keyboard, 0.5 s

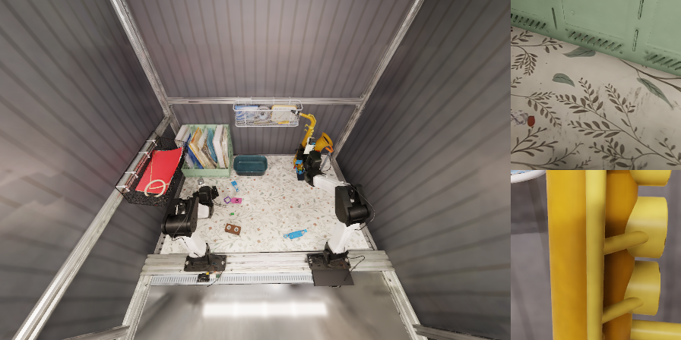R 288 623 694, 2 -1 100, 100 9 -2, 31. L -326 834 517, -37 45 81, 91 1 41, 89. Camera 897, -1 77 63, 100 1 0

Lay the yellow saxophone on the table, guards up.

R> a6 r6 s1 l1 x31
